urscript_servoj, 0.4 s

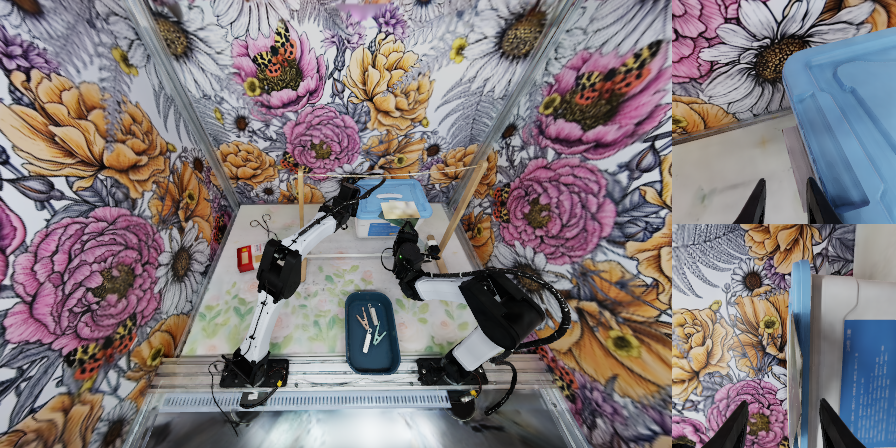R joints 28 98 36 61 47 90, 423 -213 196, 95 -30 1, 1 0 -100, 50. L joints -32 133 119 -18 -19 -5, 577 6 185, 85 -14 -51, -22 -97 -10, 30. Camera -67 58 795, 65 -1 -76, -1 -100 0
servoj([0.4930, 1.7074, 0.6324, 1.0718, 0.8137, 1.5778]) # right
rq_move(120) # right
servoj([-0.5613, 2.3225, 2.0753, -0.3183, -0.3369, -0.0946]) # left
rq_move(174) # left

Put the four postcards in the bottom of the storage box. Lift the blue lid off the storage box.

servoj([0.4590, 1.7907, 0.7036, 1.0678, 0.7650, 1.5855]) # right
rq_move(122) # right
